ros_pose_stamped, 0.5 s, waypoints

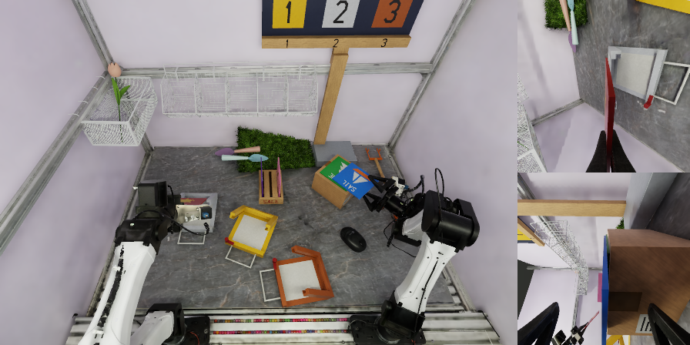R 444 -346 107, 76 65 0, 0 0 -100, 91. L 299 302 217, 71 -1 -71, -71 2 -71, 3. Camera -117 64 877, 63 -1 -77, -1 -100 0
right_pose: {position: {x: 0.4443, y: -0.3457, z: 0.1070}, orientation: {x: -0.642, y: 0.297, z: -0.298, w: 0.641}}
right_gripper: {position: 0.0912}
left_pose: {position: {x: 0.2986, y: 0.3019, z: 0.2167}, orientation: {x: -0.644, y: 0.662, z: -0.270, w: 0.272}}
left_gripper: {position: 0.0031}

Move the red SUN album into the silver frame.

right_pose: {position: {x: 0.4442, y: -0.3456, z: 0.1068}, orientation: {x: -0.642, y: 0.297, z: -0.298, w: 0.641}}
right_gripper: {position: 0.0909}
left_pose: {position: {x: 0.3018, y: 0.3011, z: 0.2076}, orientation: {x: -0.642, y: 0.664, z: -0.274, w: 0.269}}
left_gripper: {position: 0.0000}
